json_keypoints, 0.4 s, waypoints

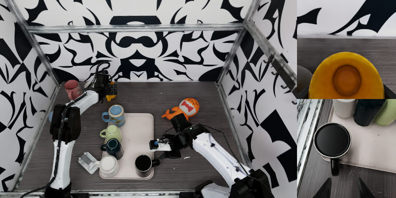R 178 -120 130, -3 60 -80, 98 17 8, 44. L 625 184 75, 74 -1 -67, -1 -100 1, 83. Camera -118 -64 897, 62 -1 -78, -1 -100 0
{"right": {"points": [181.9, -191.8, 226.1, 146.4, -125.8, 127.0, 209.1, -114.9, 132.4]}, "left": {"points": [535.4, 184.9, 155.4, 624.2, 132.3, 75.5, 624.9, 234.9, 74.6]}}

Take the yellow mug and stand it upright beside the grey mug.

{"right": {"points": [173.8, -195.1, 219.8, 128.6, -133.9, 121.7, 191.6, -122.6, 120.5]}, "left": {"points": [528.4, 186.3, 156.1, 615.0, 144.5, 72.9, 614.8, 229.1, 73.2]}}
